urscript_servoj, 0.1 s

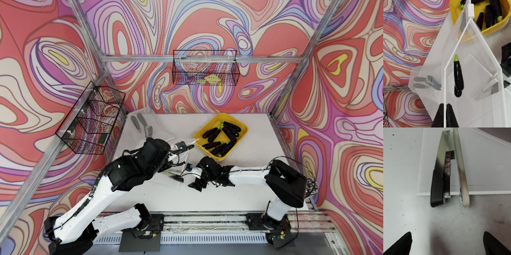R joints 57 98 47 4 -12 -13, 203 63 51, 19 67 -72, 96 -28 -1, 86. L joints -51 54 75 -63 -28 29, 212 172 326, 77 -21 -60, -62 -47 -63, 1. Camera -137 73 892, 64 -1 -77, -1 -100 0
servoj([0.9868, 1.7084, 0.8165, 0.0641, -0.2092, -0.2197]) # right
rq_move(12) # right
servoj([-0.8953, 0.9452, 1.3122, -1.1061, -0.4846, 0.5114]) # left
rq_move(252) # left

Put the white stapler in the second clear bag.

servoj([0.9907, 1.7180, 0.8249, 0.0670, -0.2049, -0.2145]) # right
rq_move(10) # right
servoj([-0.8953, 0.9452, 1.3122, -1.1060, -0.4846, 0.5081]) # left
rq_move(255) # left
